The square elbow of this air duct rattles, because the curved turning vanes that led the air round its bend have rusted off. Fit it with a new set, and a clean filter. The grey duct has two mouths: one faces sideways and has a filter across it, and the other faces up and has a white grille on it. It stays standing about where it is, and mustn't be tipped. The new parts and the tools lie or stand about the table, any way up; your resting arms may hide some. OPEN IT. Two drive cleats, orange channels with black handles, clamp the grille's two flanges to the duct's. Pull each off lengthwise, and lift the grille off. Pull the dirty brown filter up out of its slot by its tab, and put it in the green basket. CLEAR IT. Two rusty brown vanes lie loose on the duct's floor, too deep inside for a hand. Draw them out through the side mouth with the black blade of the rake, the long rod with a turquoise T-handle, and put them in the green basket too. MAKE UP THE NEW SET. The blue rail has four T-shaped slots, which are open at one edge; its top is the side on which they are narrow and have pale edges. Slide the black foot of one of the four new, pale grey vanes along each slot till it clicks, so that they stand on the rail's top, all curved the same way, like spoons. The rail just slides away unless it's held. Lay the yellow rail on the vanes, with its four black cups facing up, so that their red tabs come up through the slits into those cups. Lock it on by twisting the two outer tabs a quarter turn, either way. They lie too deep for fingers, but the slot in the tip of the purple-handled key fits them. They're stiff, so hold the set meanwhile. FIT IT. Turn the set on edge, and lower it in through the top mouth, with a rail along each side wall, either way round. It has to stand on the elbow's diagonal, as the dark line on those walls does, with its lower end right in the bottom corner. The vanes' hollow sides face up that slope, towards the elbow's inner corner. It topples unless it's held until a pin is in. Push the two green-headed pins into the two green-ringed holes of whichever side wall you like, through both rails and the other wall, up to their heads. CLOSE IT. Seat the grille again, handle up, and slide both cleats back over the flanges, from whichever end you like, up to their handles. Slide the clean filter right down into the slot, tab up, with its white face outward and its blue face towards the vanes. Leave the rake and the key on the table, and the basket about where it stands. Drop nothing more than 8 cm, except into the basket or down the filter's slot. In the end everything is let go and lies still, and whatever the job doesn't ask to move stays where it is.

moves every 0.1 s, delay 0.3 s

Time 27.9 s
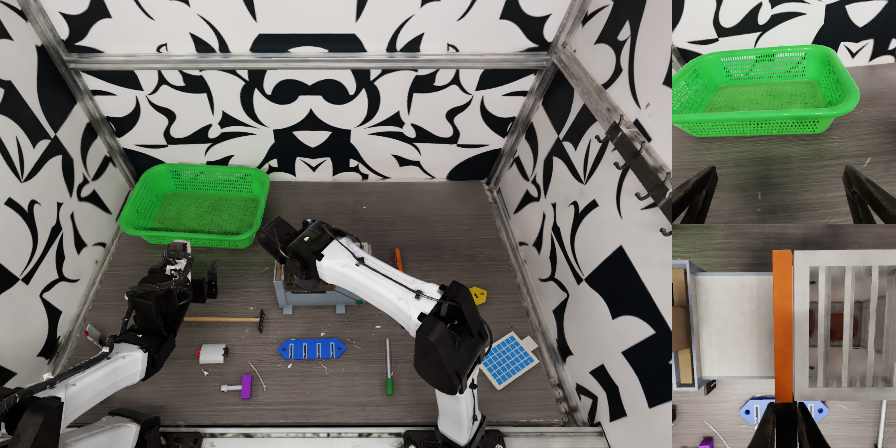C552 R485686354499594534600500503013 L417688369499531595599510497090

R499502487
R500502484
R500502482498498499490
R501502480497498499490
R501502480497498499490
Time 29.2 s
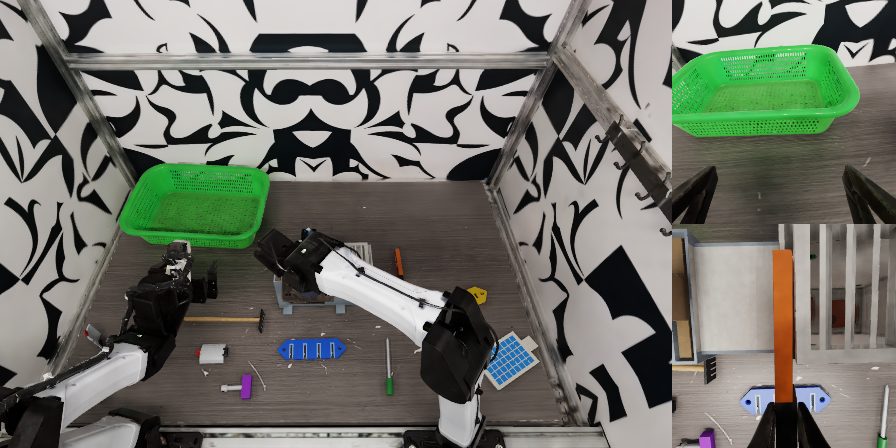C552 R485686348499594535600500501013 L417688369499531595599510497090

R501502478497497500490
R501502481497498500490
R501501481497498500490
R501501480497498500490
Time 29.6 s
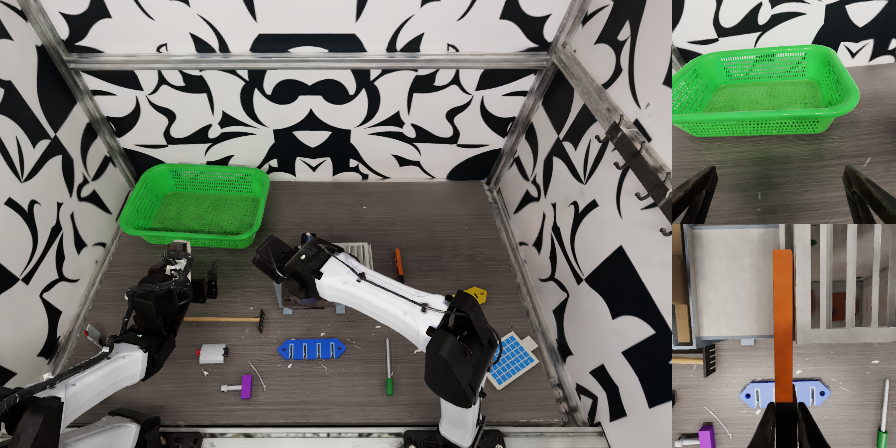C552 R485686345499594535600500502013 L417688369499531595599510497090

R501501479497498499490
R502501479497497499490
R502501480497497500490
R501501480497497500490
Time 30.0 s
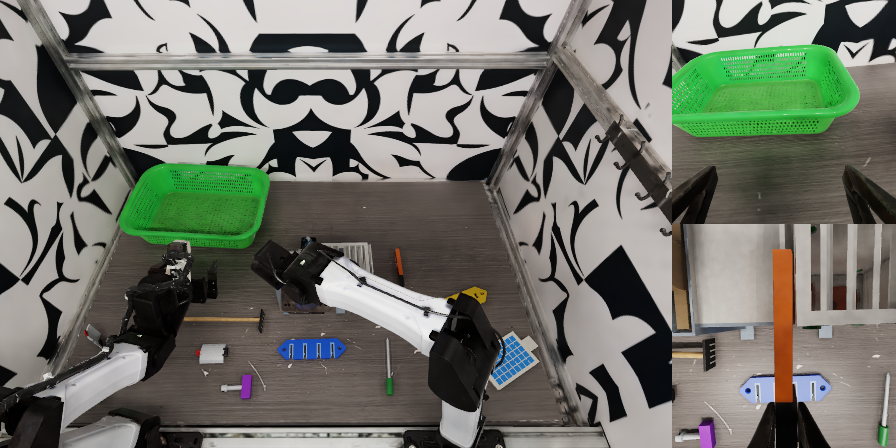C552 R485686343500594535600500501013 L417688369499531595599510497090

R501501480498498500490
R501501481
R501500480
R501500481
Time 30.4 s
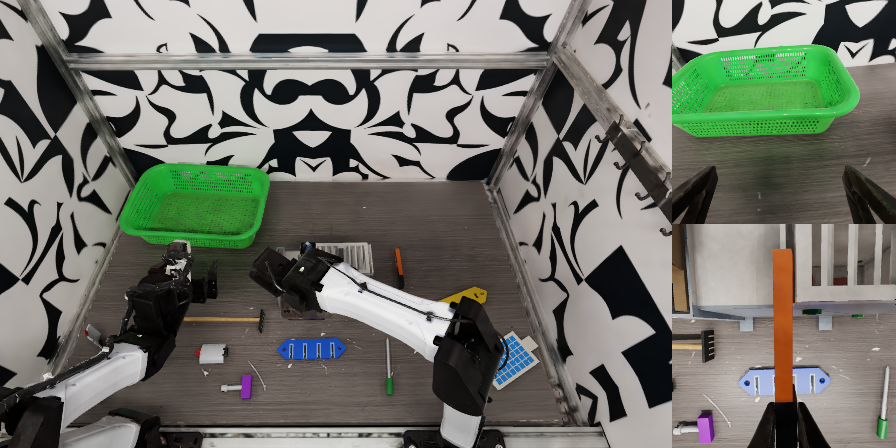C552 R485687340500594535600500502013 L417688369499531595599510497090

R501500481
R501500481499498501490
R502499480
R501499481
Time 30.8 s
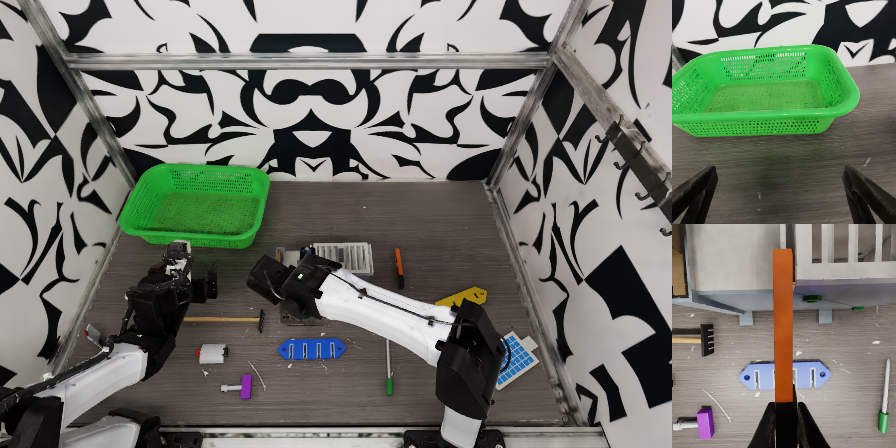C552 R485687337500594535600499501013 L417688369499531595599510497090

R501498485
R502498490
R504498492
R504497494
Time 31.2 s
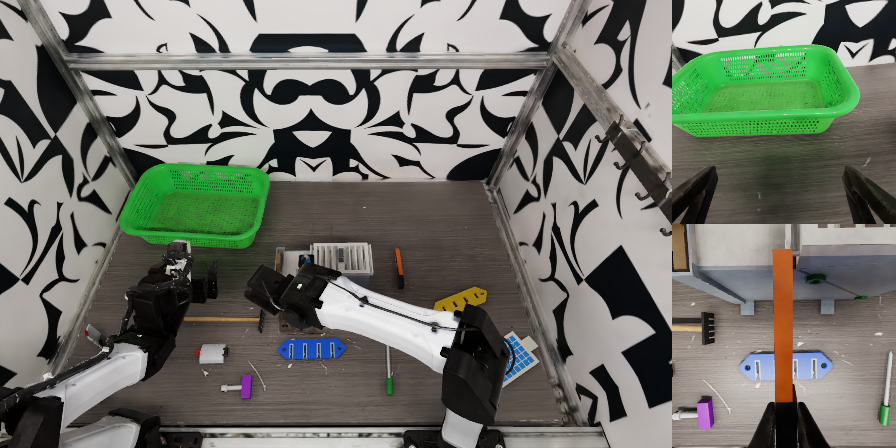C552 R484687333499594535600500502013 L417688369499531595599510497090

R504497494
R503496495
R503496495
R503496495
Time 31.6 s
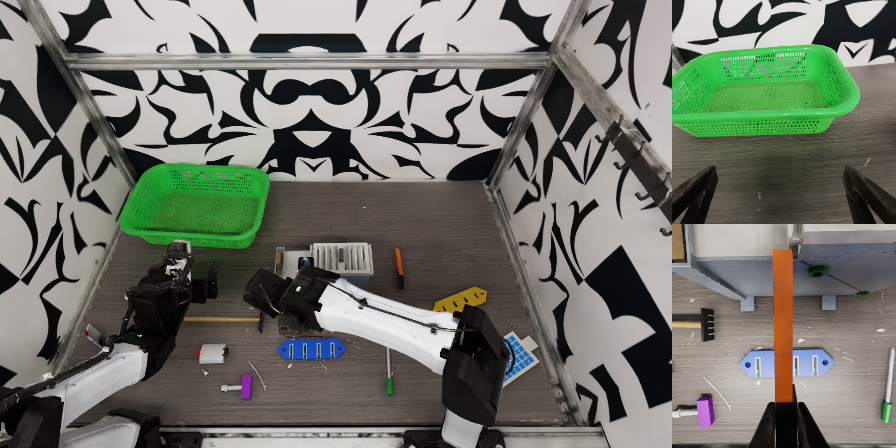C552 R484687332499594534600500502013 L417688369499531595599510497090

R503498497
R502500498
R501501499
hold
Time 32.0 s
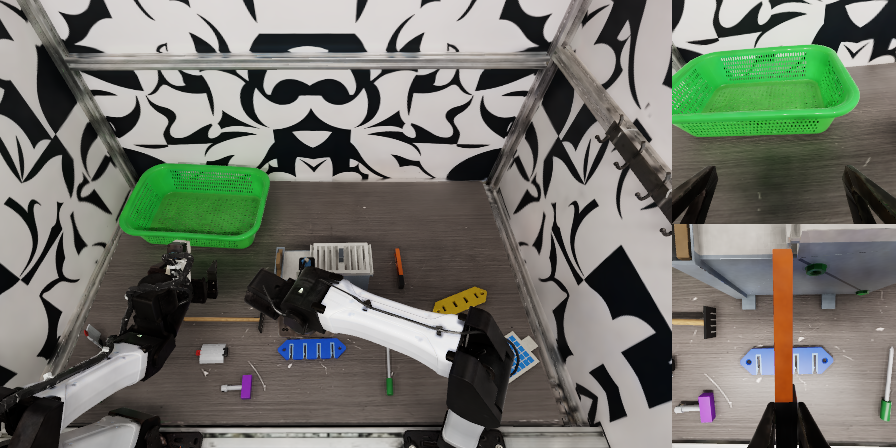C552 R485686331498594534600501503013 L417688369499531595599510497090

hold
hold
hold
R491492502501500502490
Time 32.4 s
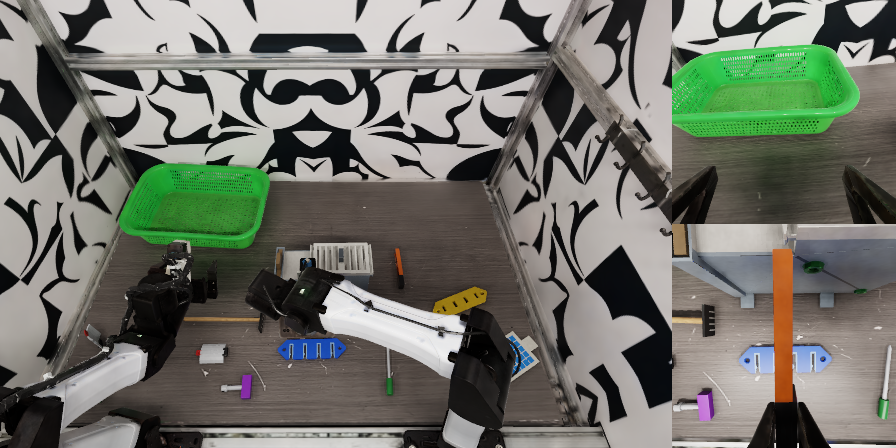C552 R485686330499594534600500503013 L417688369499531595599510497090

R483483505502500504490
R471465512502500509490
R463454519503500512490
R471451528502500512490
R484453536500500509490
R504469539499500504490
R517483541
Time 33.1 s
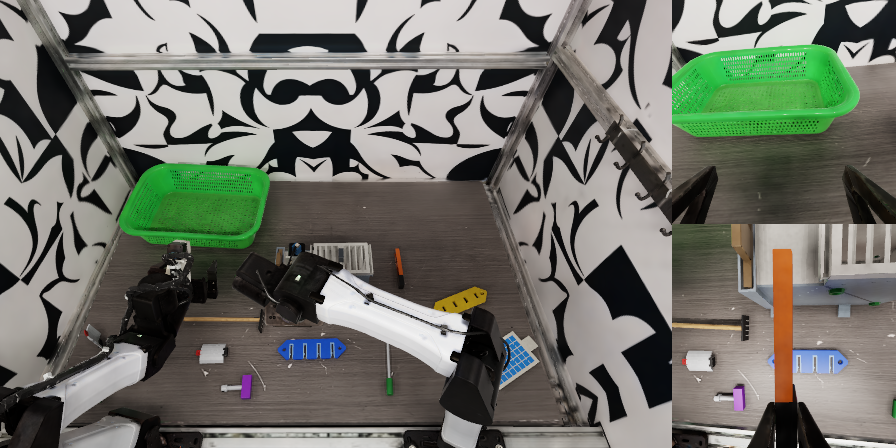C552 R474671334485591538599514504013 L417688369499531595599510497090

R524495536497498497490
R525499534498497496490
R525501534499497497490
R527503534499497497490
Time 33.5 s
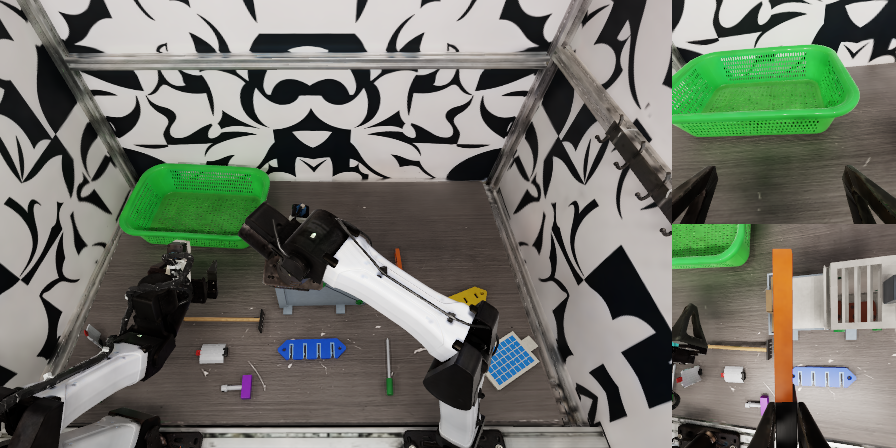C552 R477660345481590539598520501013 L417688369499531595599510497090

R529505533499498497490
R531506532500498497490
R531507531500498497490
R520507522500497498490
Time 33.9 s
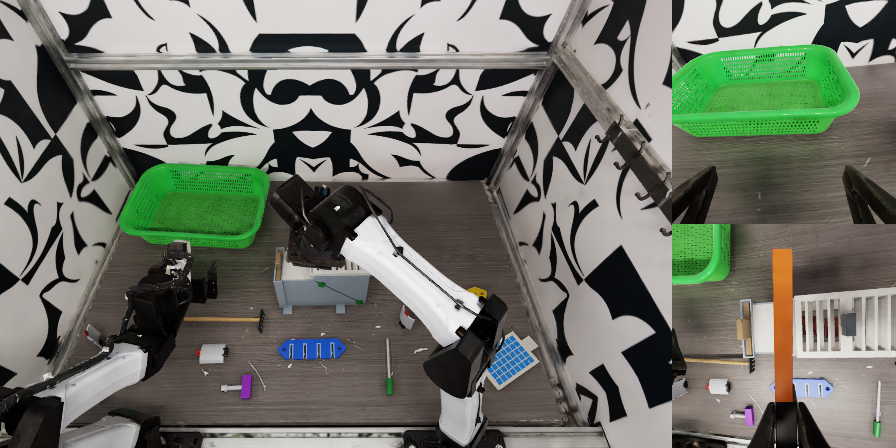C552 R489660356485592537599517498013 L417688369499531595599510497090

R520506522501497498490
R524508523501498498490
R530510527
R523505523
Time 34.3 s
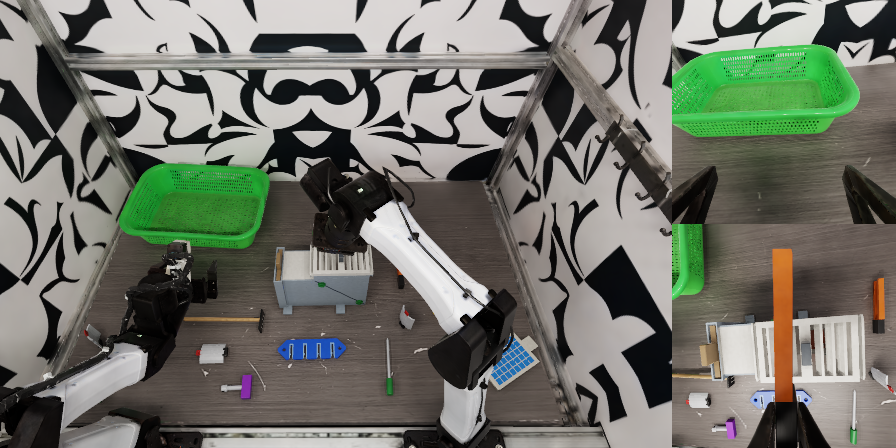C552 R498662363489593536599513496013 L417688369499531595599510497090

R523503523504499500490
R524502523505498500490
R530506525505499499490
R537509527505500499490
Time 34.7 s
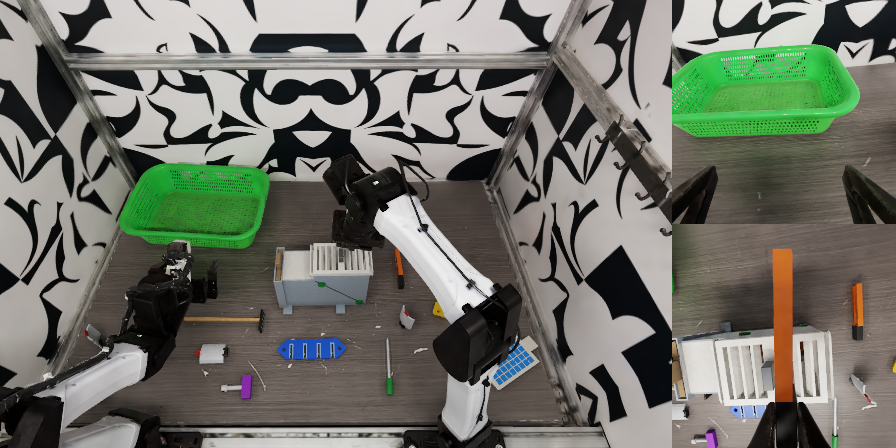C552 R508667368493594532599509494013 L417688369499531595599510497090

R537510527505500499490
R535511525505499499490
R521503520506498500490
R521506519506498500490
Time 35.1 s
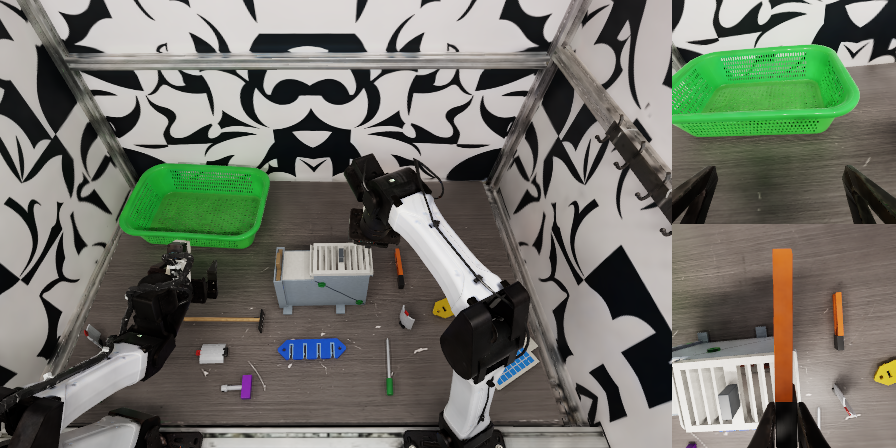C552 R518672373497595532600506493013 L417688369499531595599510497090

R523509520506498500490
R530515521506499500490
R524509519506500500490
R522510519506500500490
